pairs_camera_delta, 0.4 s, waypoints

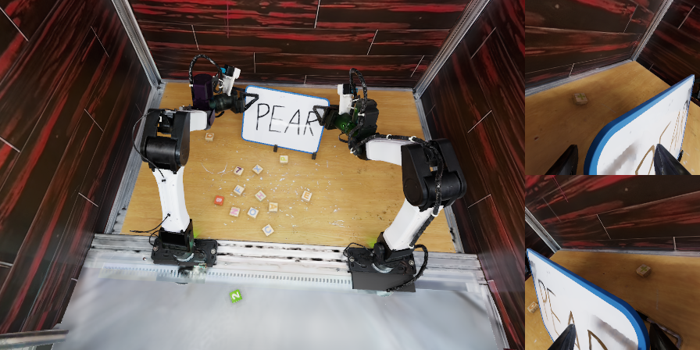R 206 -229 928, -54 -58 61, 82 -19 54, 59. L -40 -283 960, 86 -33 38, 50 48 -72, 57. Camera 889, 0 -46 -89

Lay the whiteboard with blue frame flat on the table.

R: position x=+2 y=-7 z=+3 rotation rx=+0.2 ry=+0.8 rz=+1.1 grip=-14 | L: position x=-2 y=-6 z=+0 rotation rx=+1.3 ry=-0.8 rz=-1.2 grip=-14
